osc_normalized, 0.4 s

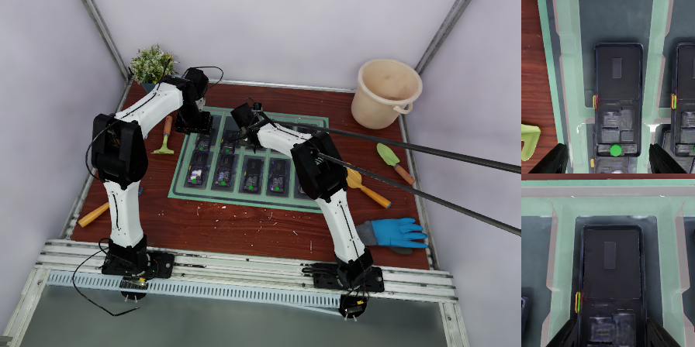R 473 -6 20, 57 -2 -82, -4 -100 -1, 52. L 428 188 91, 15 -1 -99, -5 -100 0, 63. Camera -147 -45 872, 48 1 -88, 6 -100 2

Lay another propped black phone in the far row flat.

[-0.001, 0.011, 0.005, 0.003, -0.008, -0.002, -0.14, 0.000, 0.000, 0.000, 0.000, 0.000, 0.000, -0.41]
